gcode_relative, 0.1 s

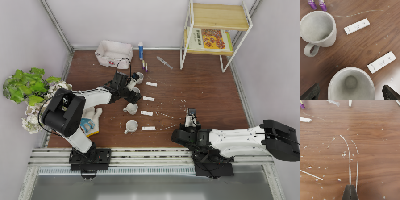R 176 -189 66, 86 -4 -51, -3 -100 4, 1. L 347 99 63, 48 -42 -77, -67 -75 -1, 93. Camera -150 15 874, 48 -1 -88, -1 -100 1

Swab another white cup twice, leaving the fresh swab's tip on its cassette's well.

T1 G91 G1 X0.2 Y-0.1 Z-0.4 A0.0 B0.0 C0.0 S0.0
T2 G91 G1 X0.0 Y0.0 Z0.0 A0.0 B0.0 C0.0 S93.5
